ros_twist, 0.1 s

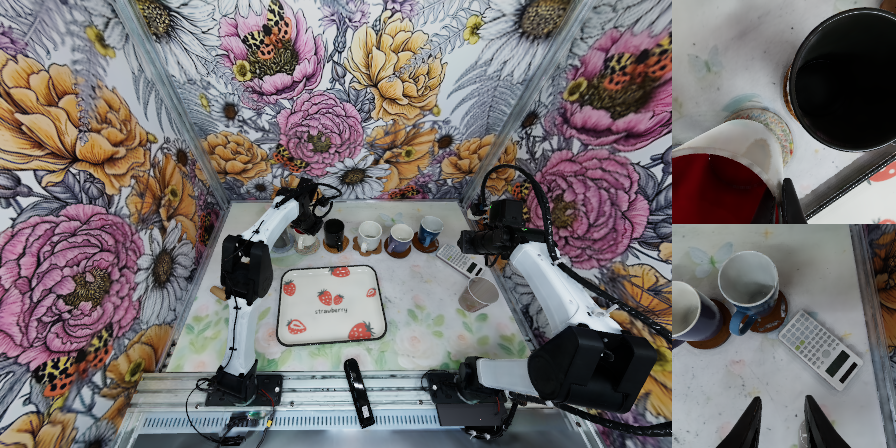R 358 -359 197, 55 -4 -83, -8 -100 0, 32. L 479 136 110, 25 -18 -95, -58 -82 0, 6. Camera -65 58 794, 65 -1 -76, -1 -100 0

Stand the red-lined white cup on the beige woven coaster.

right_twist: {linear: {x: 0.000, y: 0.000, z: 0.000}, angular: {x: 0.00, y: 0.00, z: 0.00}}
right_gripper: {position: 0.032}
left_twist: {linear: {x: 0.003, y: 0.002, z: -0.036}, angular: {x: 0.00, y: 0.00, z: 0.00}}
left_gripper: {position: 0.000}
